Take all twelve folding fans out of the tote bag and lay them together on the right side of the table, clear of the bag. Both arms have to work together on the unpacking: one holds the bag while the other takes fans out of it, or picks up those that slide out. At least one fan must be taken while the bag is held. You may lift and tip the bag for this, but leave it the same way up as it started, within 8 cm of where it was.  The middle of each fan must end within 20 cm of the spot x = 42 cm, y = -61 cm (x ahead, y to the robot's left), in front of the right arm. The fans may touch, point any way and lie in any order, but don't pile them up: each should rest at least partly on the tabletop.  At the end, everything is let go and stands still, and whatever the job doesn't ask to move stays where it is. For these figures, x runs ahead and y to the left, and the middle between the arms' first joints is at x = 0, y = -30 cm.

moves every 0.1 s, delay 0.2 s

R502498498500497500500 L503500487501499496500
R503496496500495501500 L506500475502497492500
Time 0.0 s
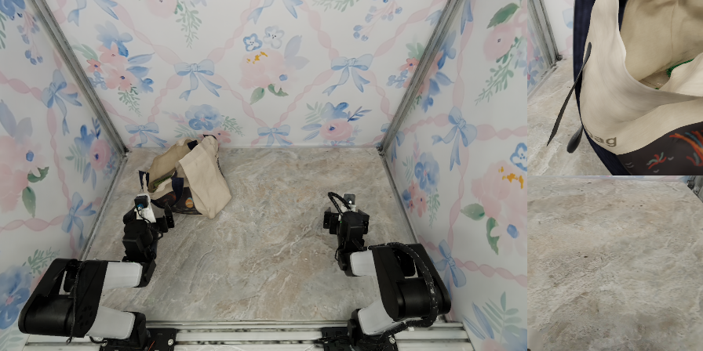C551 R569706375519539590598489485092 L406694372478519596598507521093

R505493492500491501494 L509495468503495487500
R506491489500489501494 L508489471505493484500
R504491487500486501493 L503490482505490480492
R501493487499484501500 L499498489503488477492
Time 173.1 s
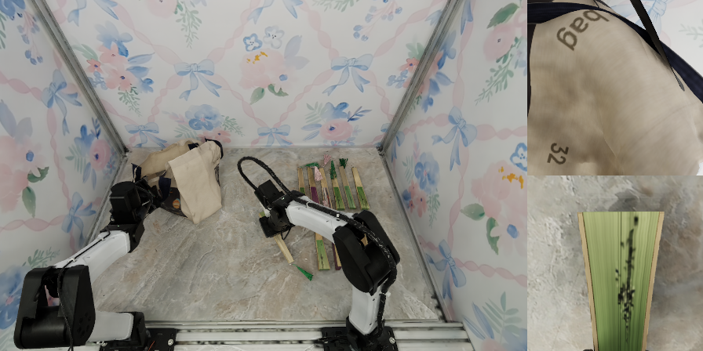C551 R508714360488596525592501540025 L405681386489534594452416525041

R544485505506521501490 L501490476499501502500
R540487505506523501490 L503492467498501503500
R537488506506525500490 L504494462496501504500
R524488506505519500490 L503499471496501503500
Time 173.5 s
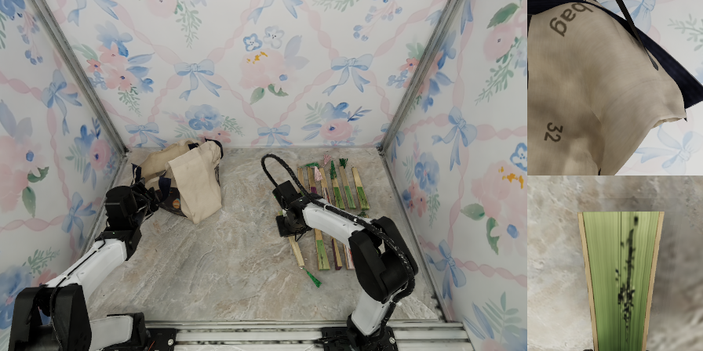C551 R522714360494596527598500521025 L405676380489530595453415522041

R521495506505513500490 L502502476495500503500
R520500505505507500490 L501507479494500503500
R522503504505505500490 L502508478493500503500
R516498507506503500490 L501505482495500502500
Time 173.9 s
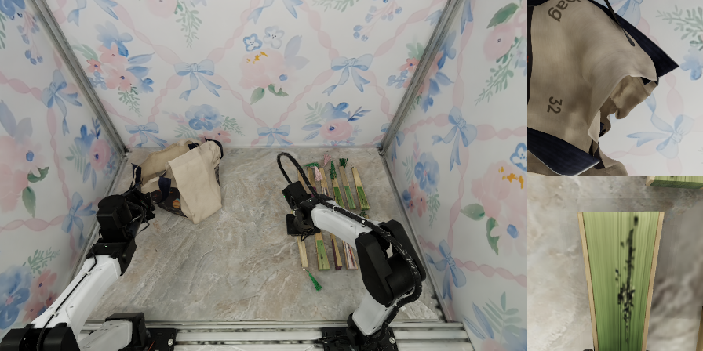C551 R530715360499596528600500505025 L406672372490528595456413521041

R508496510507501501490 L500506489495499502500
R503495510507500501490 L499510494495499501500
R502496509506500501490 L499510496495499501500
R502497508505500500490 L499508497496499500500
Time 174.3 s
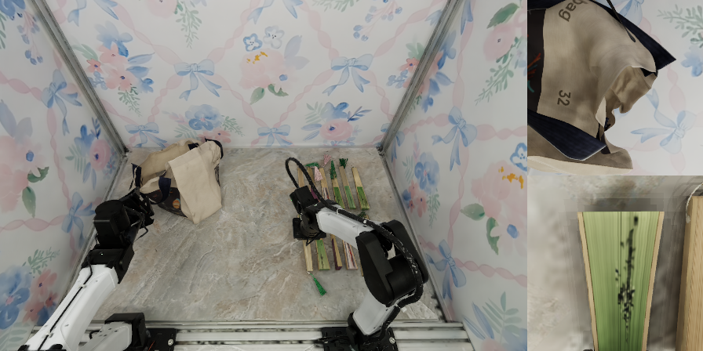C551 R535720359500596527600500501025 L407671368490529595458412523041

R502498508505500500490 L499507497497499500500
R502500508504500500490 L499505497
R502502507504500500490 L499503498
R503501507503500500490
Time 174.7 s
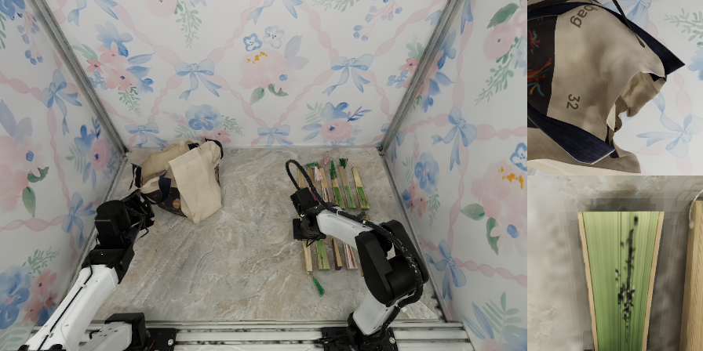C551 R535721359499596529600500501025 L407673367490532594458413525041

R503500506
R502499505
R502498505
R502498504
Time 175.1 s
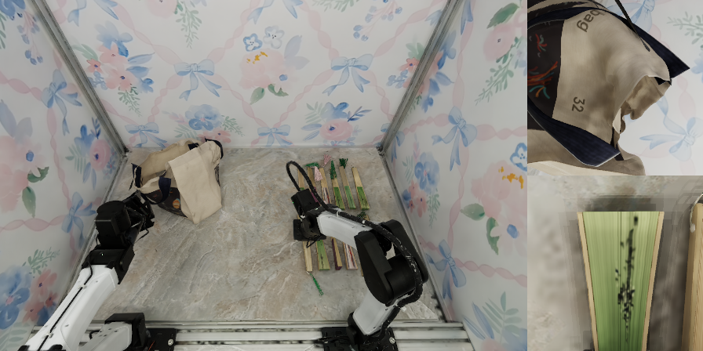C551 R535722360499595531600501501025 L407674367489533594458413526041

R502498504
R501498503
R501498503
R501498502
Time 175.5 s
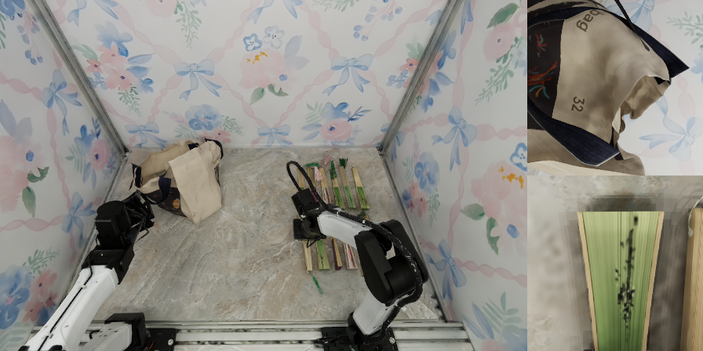C551 R535722360499595531600501501025 L407673367489533594458413526041

R501498502
R500498502
R500498502
R500498502
R500499502
R500499502
R500499502
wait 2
R499499501501500500514
R499498501501500500512
R499479501501500500511
R499461500
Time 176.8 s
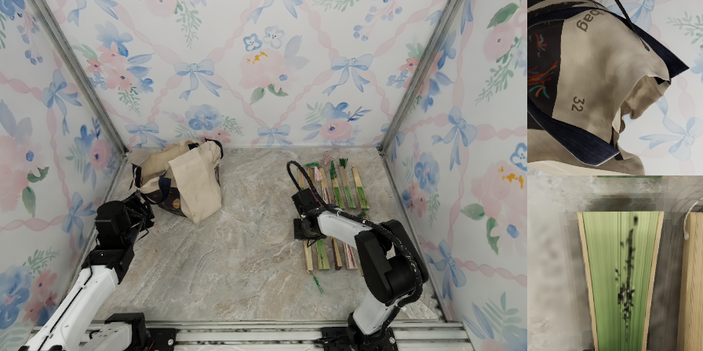C551 R535722361499595532600500501031 L407673367489533594458413526041

R506443499
R515433495502500500500
R531438490505500499505
R542447485507500498505
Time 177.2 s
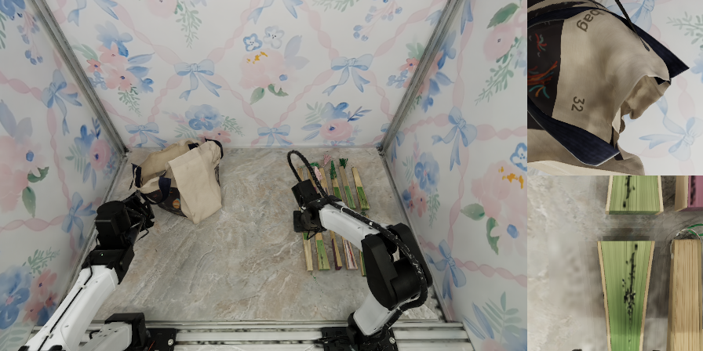C551 R535710364498593536600501501037 L407673367489533594458413526041

R548455484508499497507
R548457487509497498505
R546461489509496498507
R543462490509495499500
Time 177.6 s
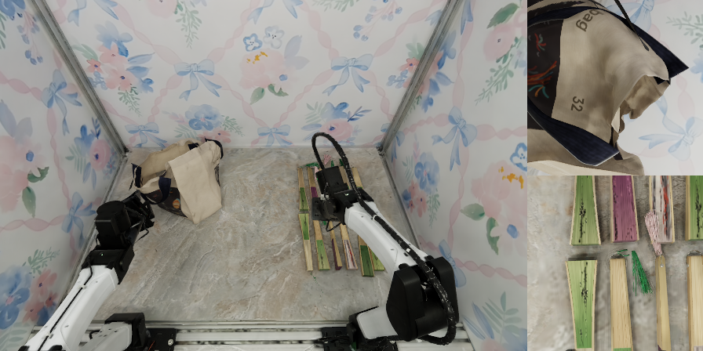C551 R548690365500588548600501497044 L407673367489533594458413526041

R523474491506494500500
R505485494503493501500
R492494495501492501500
R491498495500494502500
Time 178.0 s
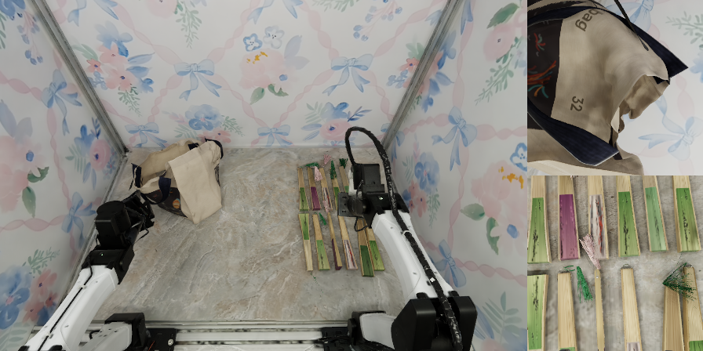C551 R564679364504583556600498495050 L407673367489533594458413525041

R492498496500496502500
R493497496500497502500
R494497496500497502500
R495497497
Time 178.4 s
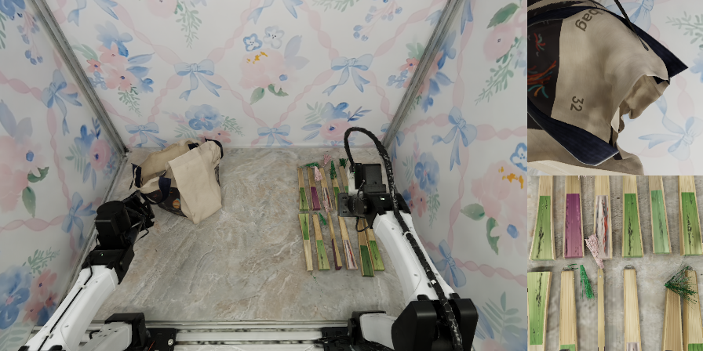C551 R563679363502583556600498498050 L407673367489533594458413525041

R497497499
R498499500
hold
hold
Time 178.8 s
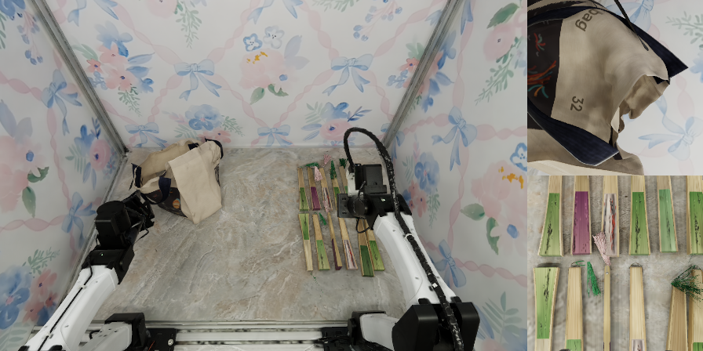C551 R562678362500583556600500501050 L407673367489533594458413525041

hold
hold
hold
hold
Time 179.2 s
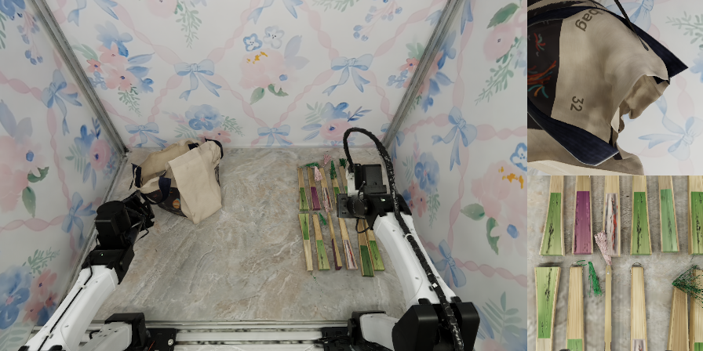C551 R562678362499583556600500501050 L407673367489533594458413525041

hold
hold
hold
hold
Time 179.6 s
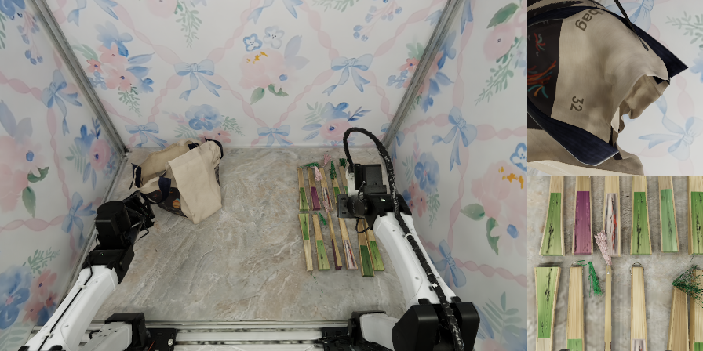C551 R562678362499583556600500501050 L407673367489533594458413525041

hold
hold
hold
hold
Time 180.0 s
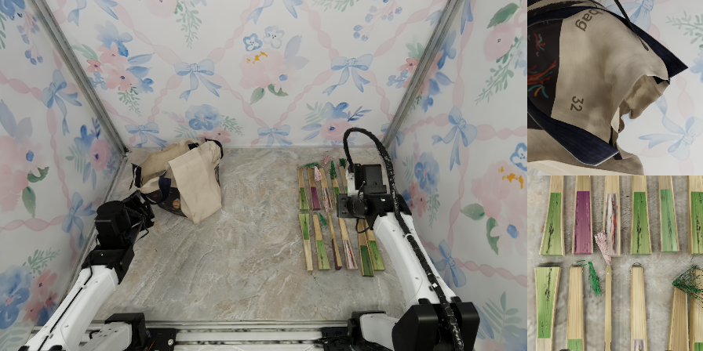C551 R562678362499583556600500501050 L407673367489533594458413525041

done
